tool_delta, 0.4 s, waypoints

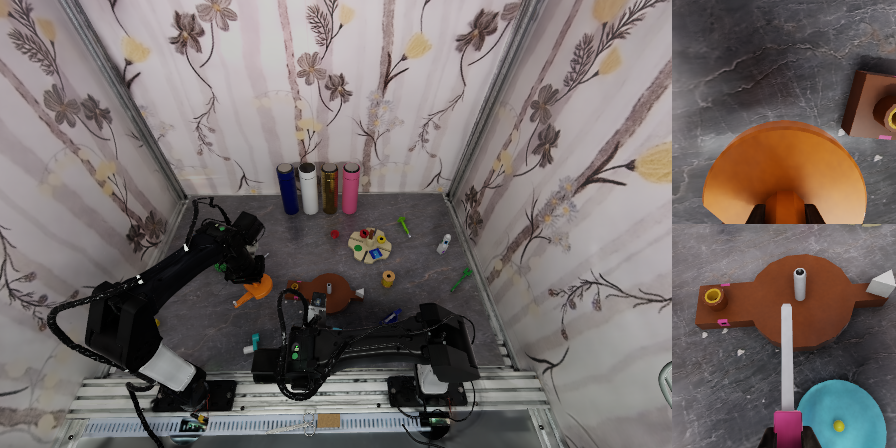R -49 721 266, 3 70 72, 99 8 -13, 12. L -236 754 413, 11 99 8, 99 -11 5, 20. Camera 877, 0 77 64, 100 0 0

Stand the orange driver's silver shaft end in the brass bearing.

R501500499500500500488 L520585508509518514480
